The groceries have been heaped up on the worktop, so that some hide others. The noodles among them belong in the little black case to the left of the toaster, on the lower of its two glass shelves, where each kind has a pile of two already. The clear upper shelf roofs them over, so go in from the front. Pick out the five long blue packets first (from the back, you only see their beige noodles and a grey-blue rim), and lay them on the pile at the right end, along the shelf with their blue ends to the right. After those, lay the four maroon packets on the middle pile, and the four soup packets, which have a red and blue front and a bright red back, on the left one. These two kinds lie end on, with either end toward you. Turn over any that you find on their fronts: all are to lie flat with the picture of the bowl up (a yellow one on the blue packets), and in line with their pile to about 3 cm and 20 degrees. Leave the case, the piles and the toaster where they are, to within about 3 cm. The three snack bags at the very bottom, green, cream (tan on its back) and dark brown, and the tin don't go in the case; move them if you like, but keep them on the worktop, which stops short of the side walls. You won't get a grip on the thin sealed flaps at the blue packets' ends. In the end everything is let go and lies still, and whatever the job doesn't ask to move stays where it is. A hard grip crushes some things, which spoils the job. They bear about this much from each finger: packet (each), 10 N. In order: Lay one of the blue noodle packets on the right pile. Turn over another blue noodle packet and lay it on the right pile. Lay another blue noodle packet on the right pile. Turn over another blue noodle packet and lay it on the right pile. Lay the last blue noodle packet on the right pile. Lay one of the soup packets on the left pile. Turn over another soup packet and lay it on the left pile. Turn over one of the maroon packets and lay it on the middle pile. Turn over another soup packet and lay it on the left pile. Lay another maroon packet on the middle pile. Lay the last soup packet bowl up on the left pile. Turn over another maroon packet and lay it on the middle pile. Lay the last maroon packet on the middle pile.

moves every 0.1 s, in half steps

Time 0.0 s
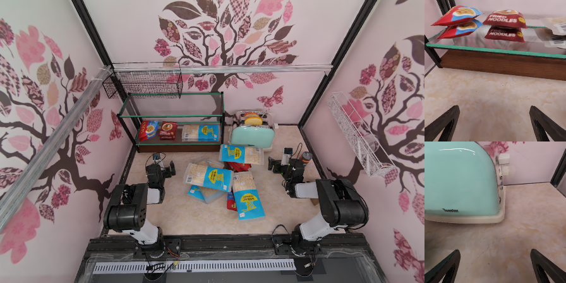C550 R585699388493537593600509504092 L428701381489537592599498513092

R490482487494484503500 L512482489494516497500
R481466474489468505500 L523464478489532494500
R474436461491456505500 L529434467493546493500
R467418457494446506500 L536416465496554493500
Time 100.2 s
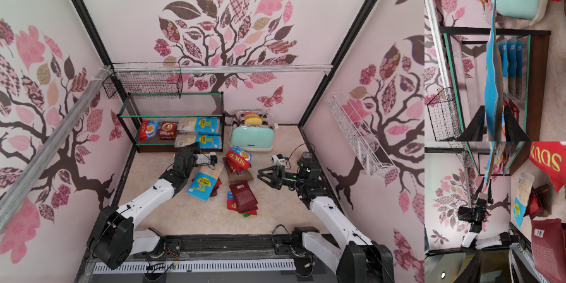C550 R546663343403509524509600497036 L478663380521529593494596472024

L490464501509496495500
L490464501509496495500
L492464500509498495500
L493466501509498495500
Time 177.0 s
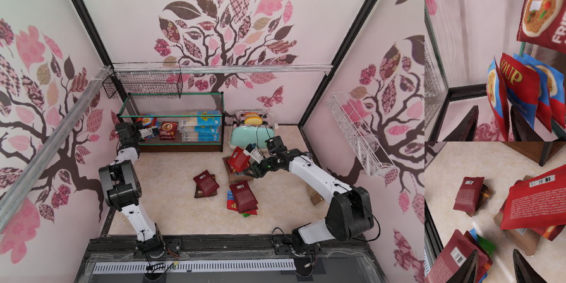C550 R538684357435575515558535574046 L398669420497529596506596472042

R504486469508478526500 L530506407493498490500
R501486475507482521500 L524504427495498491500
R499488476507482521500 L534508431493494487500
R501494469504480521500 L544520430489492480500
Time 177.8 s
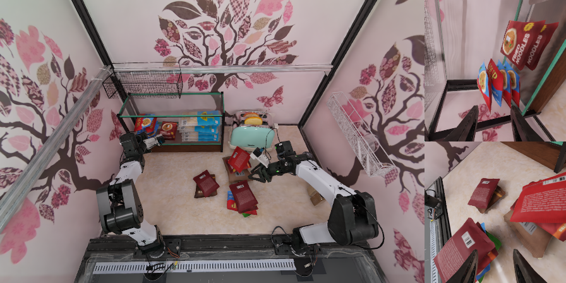C550 R541683352422562510543541581047 L410670401496534594522592467042

R508496479507486516500 L561540422481486471500
R505498479505488511500 L551532437484488477500
R498498480483504511500 L548530437484486477500
R495496483460520510500 L550534433482484476500
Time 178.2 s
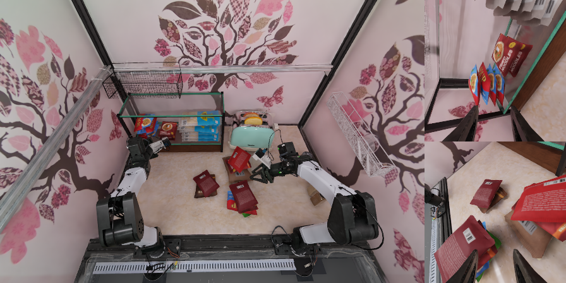C550 R543683352420559509540542581047 L420671393496539592533587464042

R496498484440536513500 L558542422479484473500
R496498484445532512500 L547538433484486477500
R497498486439538511500 L542536434484484477500
R496498487433542511500 L547542433482480476500
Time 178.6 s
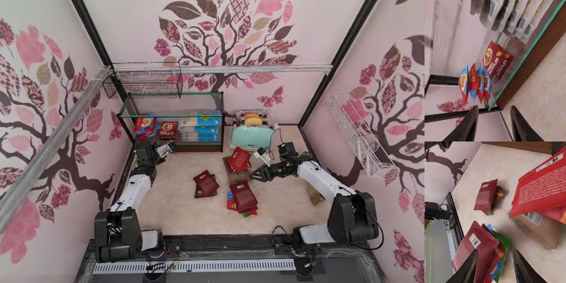C550 R543683352419559508551562560047 L430673385496544590545581463042

R499498487425548511500 L558544425481480474500
R497498489440536510500 L541538436483484480500
R497498489438538510500 L534536437483480480500
R497498489432542510500 L538538436482478478500
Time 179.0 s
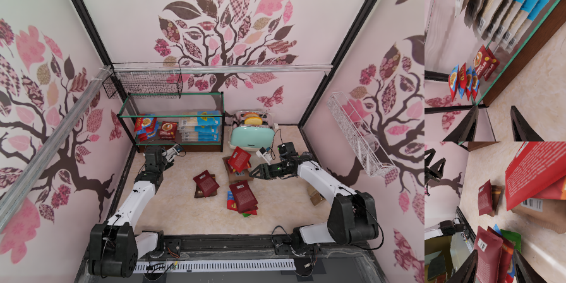C550 R543683351419558508558576528047 L440674378496548588556574462042

R497498489425548511500 L554542426481476477500
R499498490442538509500 L535538439483482483500
R499494482459518515500 L527538438485478484500
R501490472474502522500 L528540437483474483500
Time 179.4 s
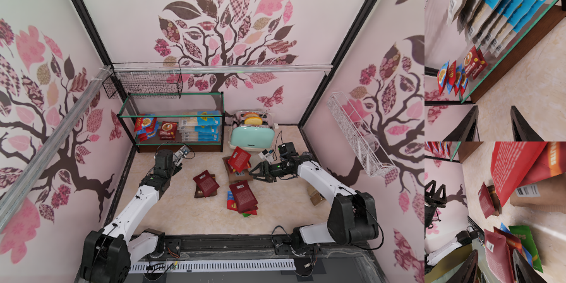C550 R543682351418557507557582499047 L450674371497552586565566463042

R502488462481492529500 L548538429483476480500
R498492463485490525500 L530532441486480486500
R499496462487486524500 L521530444486476486500
R501496460488484525500 L527526444488474484500
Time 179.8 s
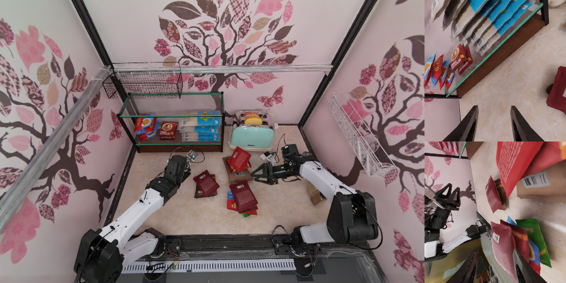C550 R544681348413549503549587496047 L459677365497556583573558463042

R507498458488484528500 L544522439488474481500
R504496463491486525500 L531514451492478486500
R504494463492486524500 L524514455492474486500
R505492465492484524500 L528520451489474486500
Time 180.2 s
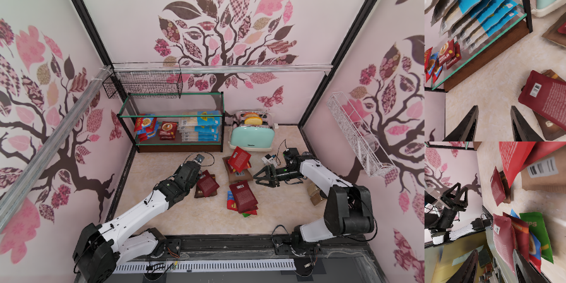C550 R546681344408540496540592495047 L470679357499560580581547466042

R509492466492484527500 L544520444489474483500
R506488472494488522500 L529516455490478487500
R505486476502488523500 L522516457490474487500
R505484479508486520500 L525516454490474487500
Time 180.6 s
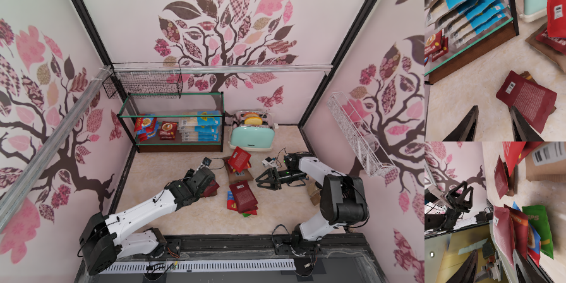C550 R548682342406532489532595497047 L481680350500564577588537470042

R509488483509486521500 L541516447490474484500
R506490486507488519500 L526518455492480489500
R502486484504492516500 L521516458492476489500
R497484489501496510500 L524514455492474489500
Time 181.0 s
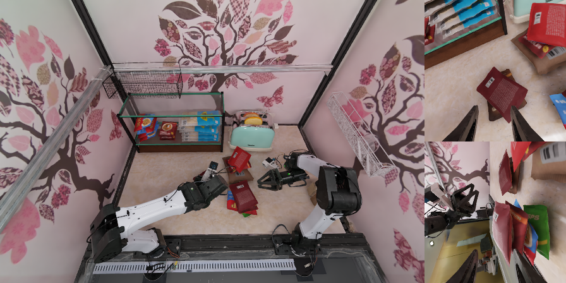C550 R549683340405527485527596504047 L491681343502567574593525474042

R497482491497500508500 L539512451490474487500
R497486494494500506500 L526512458492478491500
R499486496493502507500 L518514461492476491500
R497488497493502504500 L521512458492474491500
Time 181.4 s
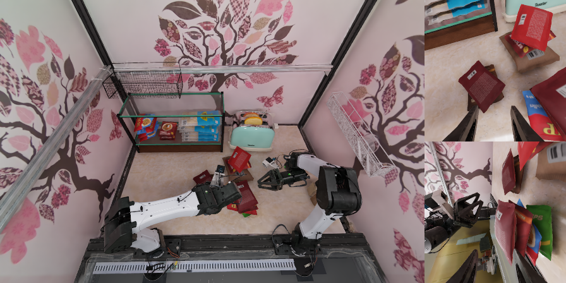C550 R549681340404525485525597505047 L502681337504570571597513481042

R499494499493502504500 L531512454492476491500
R499498499494500503500 L522512459494478494500
L506512469494480497500
L498510474494482500500
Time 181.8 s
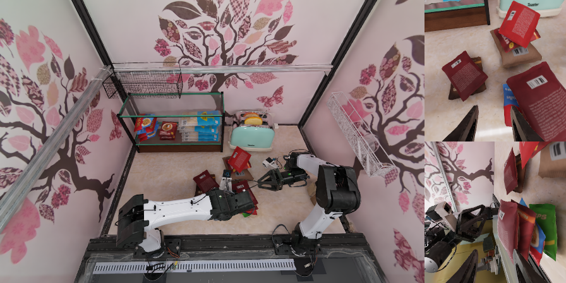C550 R549681340404523485523597502047 L511682331506573569599502489042

L496510479496484501500
L495510480496488504500
L491512481497492508500
L489512486497494508500
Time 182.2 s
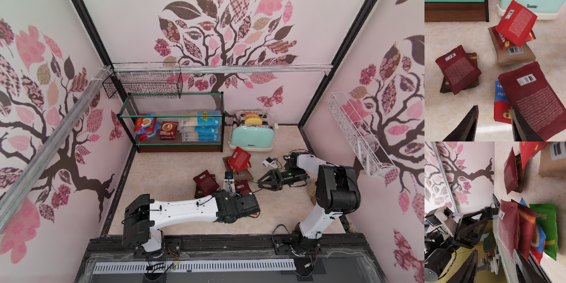C550 R549681340404523485523597502047 L515681328506573568600496495042

L488512487498494510500
L488512487497494511500
L489512486497496511500
L483512488497496511500
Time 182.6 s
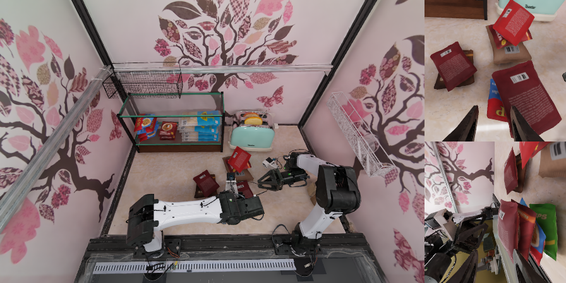C550 R549681340404523485523597502047 L518681327507573568600493498042

L478512491498498513500
L475512494498500516500
L473512495498500516500
L475510494498502516500
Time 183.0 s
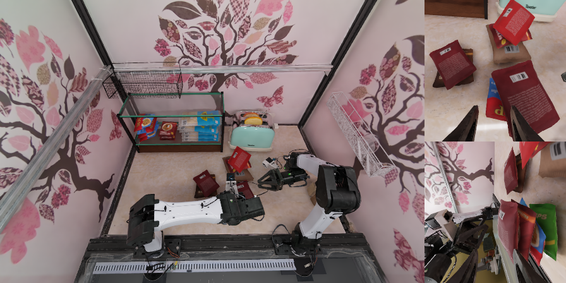C550 R549681340404523485523597502047 L518682327507574567600492499042

L475512494498502516500
L477510497500502514500
L482508498500502511500
L487508498500500508500
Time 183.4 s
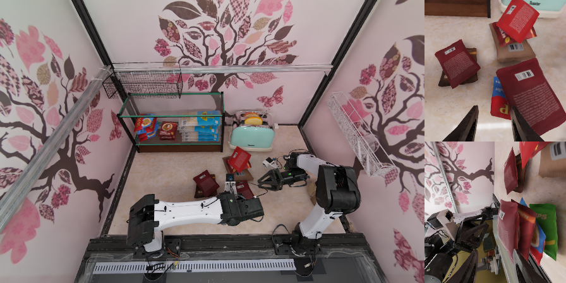C550 R549681340404523485523597502047 L516682326504574567600496499042

L490506498500500506500
L494506500
L496504501
L499504501
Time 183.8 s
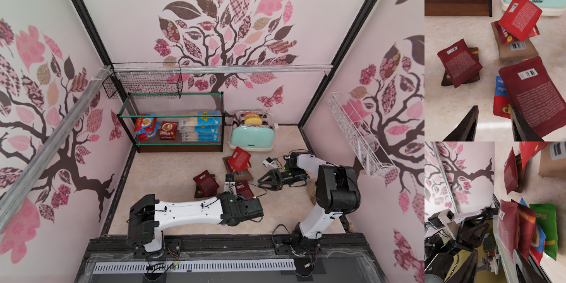C550 R549681340404523485523597502047 L515683326502575566600498499042

hold
hold
hold
R506530500504502499500 L501500501500500500460
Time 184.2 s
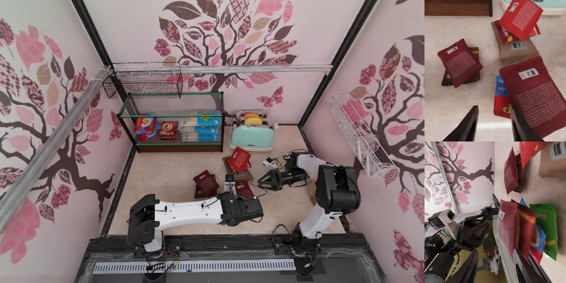C550 R549681340404523485523597503047 L515683326502575566600498499031

R511560500509502497500 L501500501500500500460
R511560497506502497500 L501498501500500500481
R503546494506502497500
R492524494508502500500
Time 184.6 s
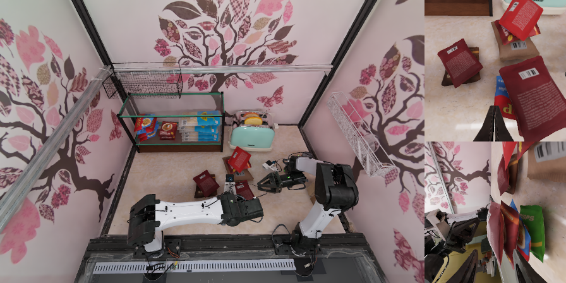C550 R550688340404524487524597505047 L515683326502575566600499499000

R483510491507502502500
R478500491
R473490492
R473490492
